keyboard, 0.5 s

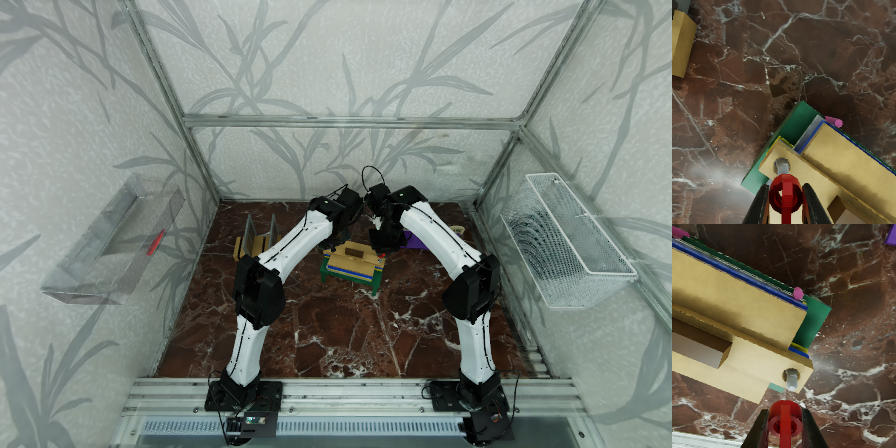R 147 705 472, -5 100 6, 99 4 15, 21. L -15 711 518, -9 92 37, 94 -5 35, 21. Camera 886, 1 77 64, 100 -1 0

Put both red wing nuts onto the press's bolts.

R> f1 x21 L> x21
